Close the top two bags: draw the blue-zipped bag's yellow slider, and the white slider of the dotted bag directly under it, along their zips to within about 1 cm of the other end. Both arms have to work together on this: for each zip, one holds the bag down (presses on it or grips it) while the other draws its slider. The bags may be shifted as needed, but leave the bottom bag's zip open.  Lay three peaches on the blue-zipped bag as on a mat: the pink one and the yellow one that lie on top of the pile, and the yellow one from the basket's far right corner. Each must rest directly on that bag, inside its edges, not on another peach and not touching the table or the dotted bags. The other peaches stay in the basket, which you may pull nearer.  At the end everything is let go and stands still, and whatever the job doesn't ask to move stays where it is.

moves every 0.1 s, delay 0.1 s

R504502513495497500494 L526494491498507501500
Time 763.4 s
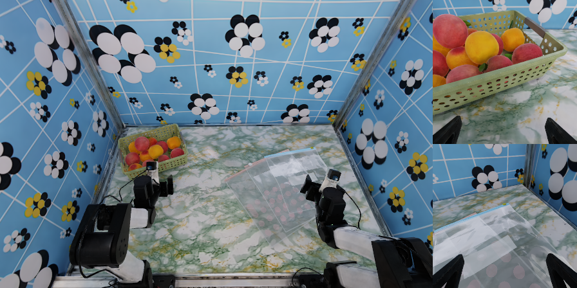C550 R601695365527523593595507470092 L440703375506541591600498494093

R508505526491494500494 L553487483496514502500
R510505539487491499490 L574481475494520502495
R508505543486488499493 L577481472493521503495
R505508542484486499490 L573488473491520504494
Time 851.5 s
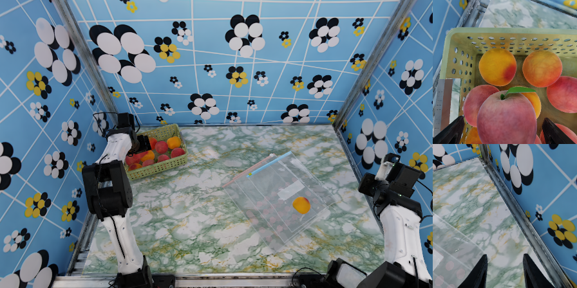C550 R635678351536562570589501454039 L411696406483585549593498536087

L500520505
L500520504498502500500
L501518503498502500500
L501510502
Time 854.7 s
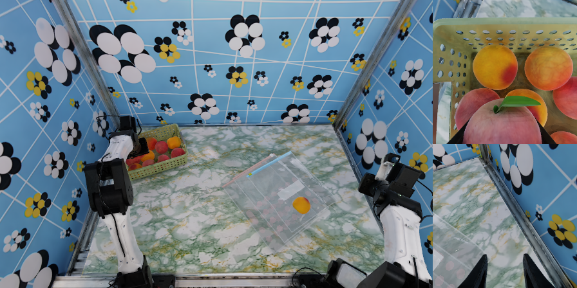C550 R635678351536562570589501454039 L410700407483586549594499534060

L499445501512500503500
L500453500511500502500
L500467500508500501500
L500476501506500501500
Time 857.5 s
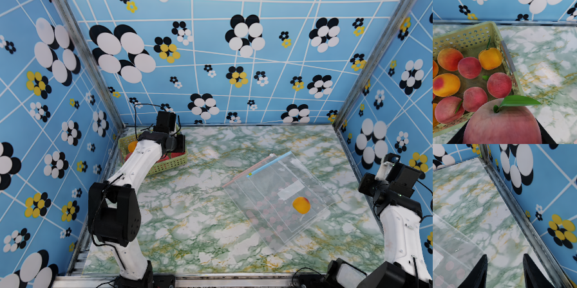C550 R635678351536562570589501454039 L460676396505577564600497495060

L567520474494513503500
L566522474494514503500
L566525474494514504500
L567528476494514504500
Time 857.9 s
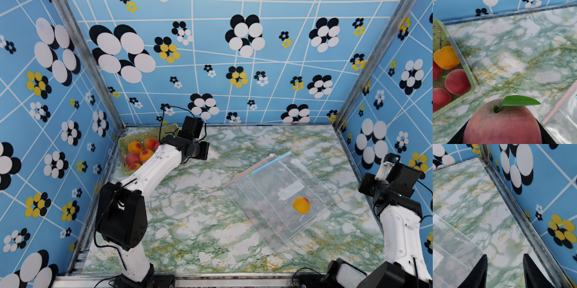C550 R635678351536562570589501454039 L484677388517577561597497476060

L568530478494514504500
L569531479494515505500
L568530479494515505500
L569530479495515505500
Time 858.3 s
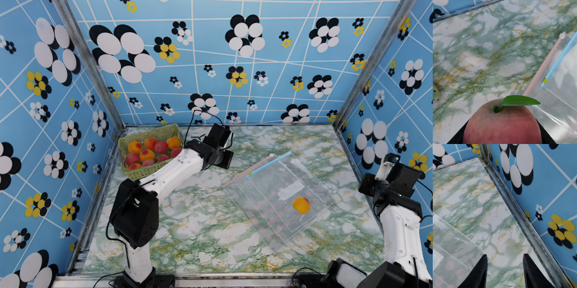C550 R635678351536562570589501454039 L508680381527579555591498458060

L569530478495515505500
L569532476494516505500
L569533475494517506500
L569534474494518506500
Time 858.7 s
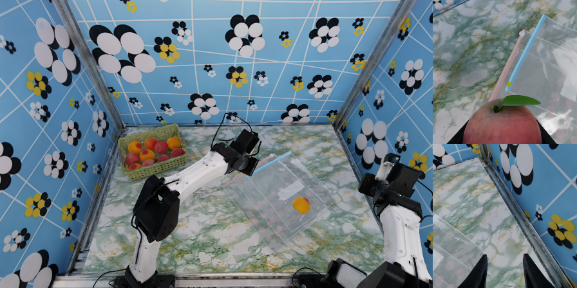C550 R635678351536562570589501454039 L532682376536579550583498444060

L569535473494518507500
L565540473494517507500
L561544473494515508500
L549553477494511509500
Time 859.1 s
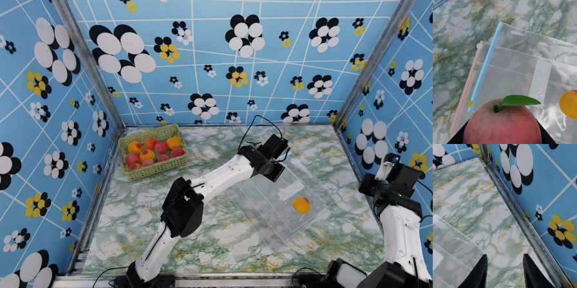C550 R635678351536562570589501454039 L556685371545579543571497430060

L541559481494507509500
L527565484494504509500
L519567487494502509500
L508564489495501508500
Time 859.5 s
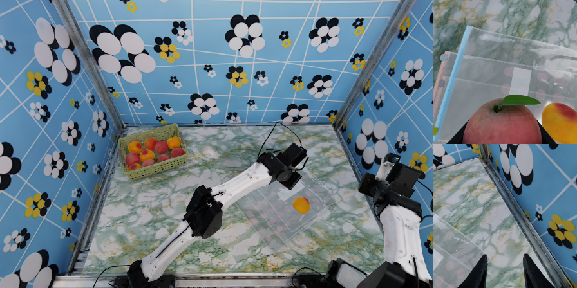C550 R635678351536562570589501454039 L571694367547580538565498424060

L503557492496500506500
L500548493497500505500
L502536494498500503500
L505522496
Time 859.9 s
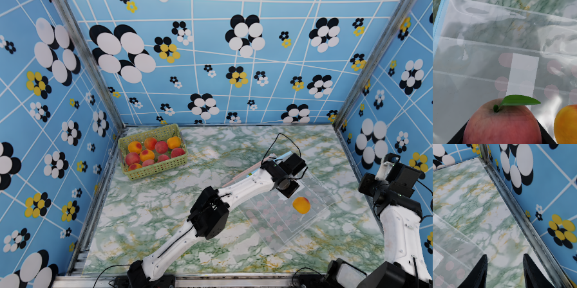C550 R635678351536562570589501454039 L571707366542584534565499424060

L505519496
L502521494
L501521493498500503500
L500522493498500503520
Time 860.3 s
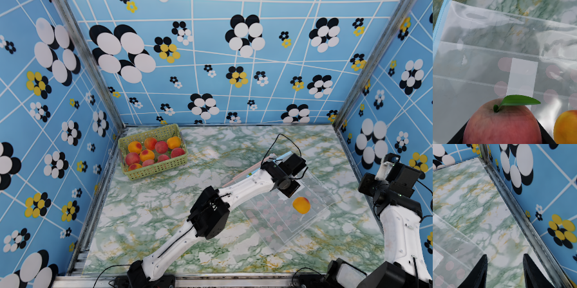C550 R635678351536562570589501454039 L572707366544582535565498424060

L500521493497500503520
L500522493497500503512
L499520493498500503500
L499519494498499503500
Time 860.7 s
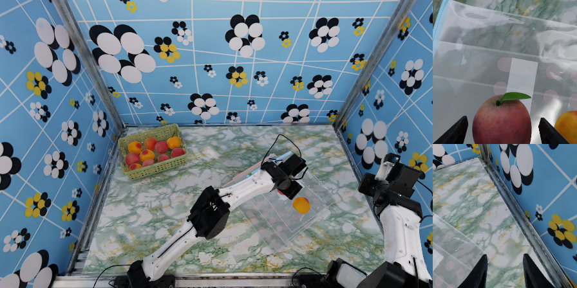C550 R635678351536562570589501454039 L572708366544582535565498424079

L498516495498500503500
L500508499
L499504502
L499502502
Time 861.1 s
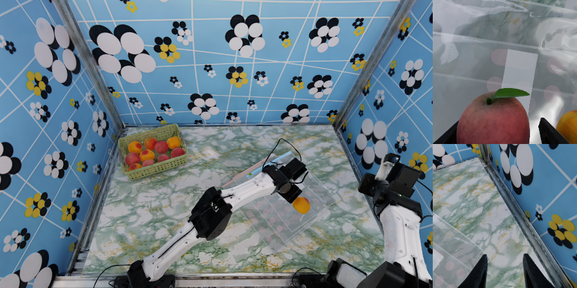C550 R635678351536562570589501454039 L572712364542584534564498424079

L499499502
L499496502
L500495502
L500495502
L500496501
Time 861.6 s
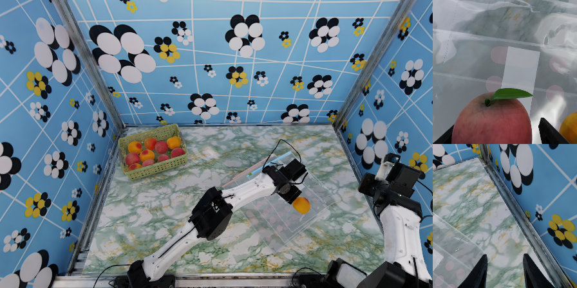C550 R635678351536562570589501454039 L572713364542584533564498424079

hold
L498501499
L498501500
L498501499
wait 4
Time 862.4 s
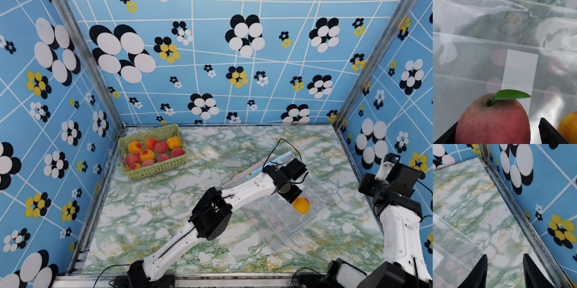C550 R635678351536562570589501454039 L572712364542584534564498424079

hold
L500498501
L501497501
L501497501
L497482497
L494466494
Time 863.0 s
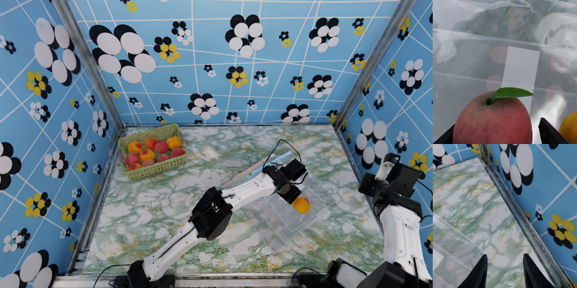C550 R635678351536562570589501454039 L572713364541585533564498424079

L489453494
L485440495
L477438501502499497500
L469444505
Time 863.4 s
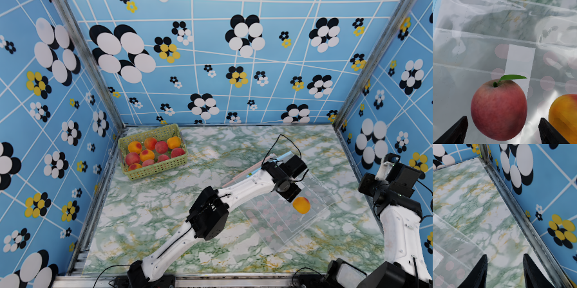C550 R635678351536562570589501454039 L569704362541585533564499424079

L455459515
L446469525
L440475532
L442474535501502497500
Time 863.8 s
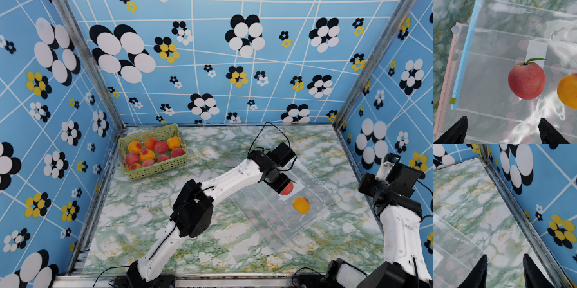C550 R635678351536562570589501454039 L554693367538586534567500426079

L445473533502503495500
L447474531503504495500
L447478530503503495500
L447481531503503495500
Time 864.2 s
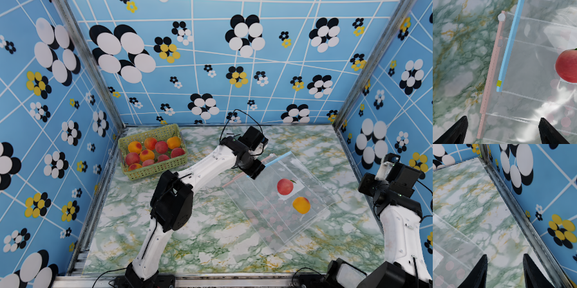C550 R635678351536562570589501454039 L532689378536587534570499428079

L446486532503502495500
L445490532503501495500
L444492531503501495500
L445492532503500496500
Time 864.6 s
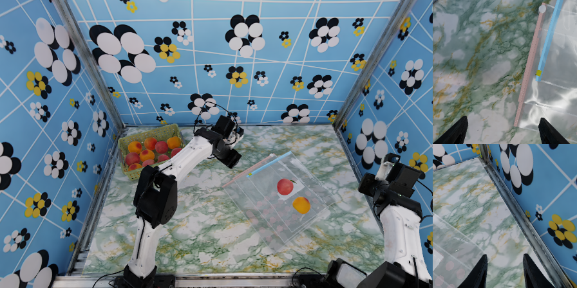C550 R635678351536562570589501454039 L510689389535587535573498431079

L445491532504500496500
L445491532504500496500
L445493533503501496500
L445495534503500496500
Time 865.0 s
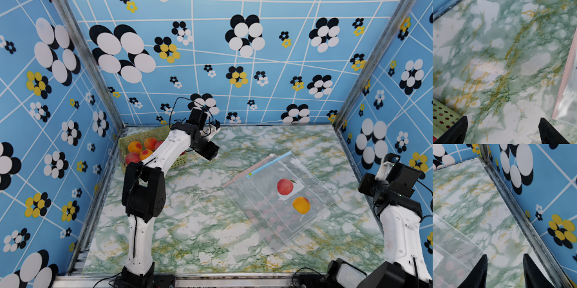C550 R635678351536562570589501454039 L489689400533586538577498436079

L445499535502500496500
L445508533500500497500
L446512530499501497500
L448512529498501498500
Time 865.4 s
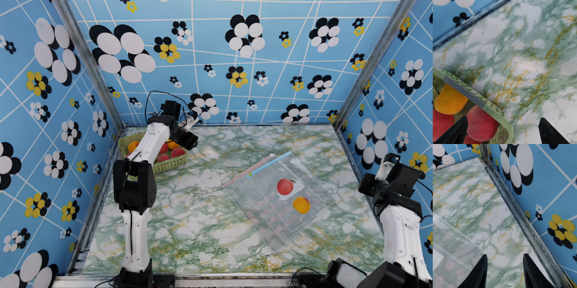C550 R635678351536562570589501454039 L467687412532584544581500441079

L455509525498501497500
L462507521499501497500
L472508513498502497500
L480508509497503497500
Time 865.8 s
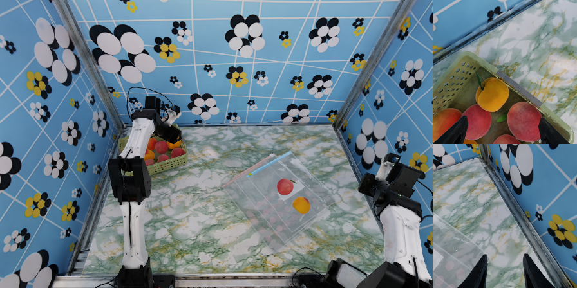C550 R635678351536562570589501454039 L449689422530584546583501445079

L490508505497503497500
L496508501497503496500
L501508497497503496500
L503506499498503496500
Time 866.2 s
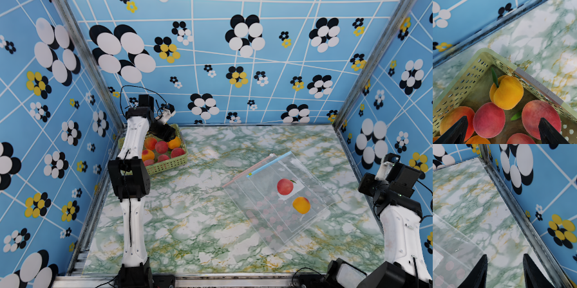C550 R635678351536562570589501454039 L444690424530584545583500445079

L503505501499503497500
L503505501499502497500
L503506501499502497500
L503506501499502497500
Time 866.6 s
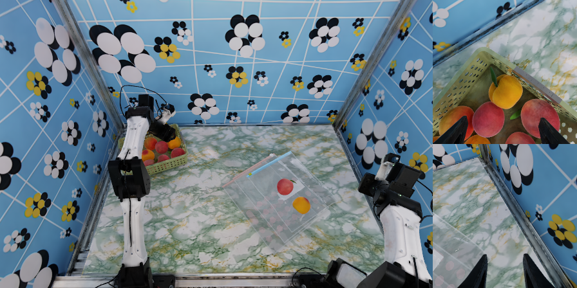C550 R635678351536562570589501454039 L444690424530585544583499444079

L502505501499502497500
L501503500
hold
hold
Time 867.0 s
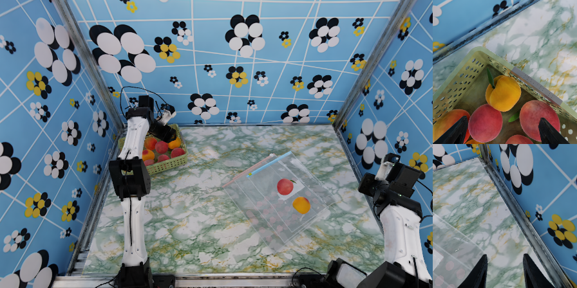C550 R635678351536562570589501454039 L445692424533584543582497443079

hold
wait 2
L501512506
L503526511
L504535514
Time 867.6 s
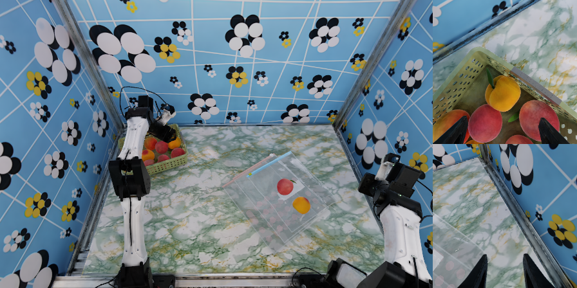C550 R635678351536562570589501454039 L445692424534584543582496443079

L505540515
L506538513
L506532512
L506527511
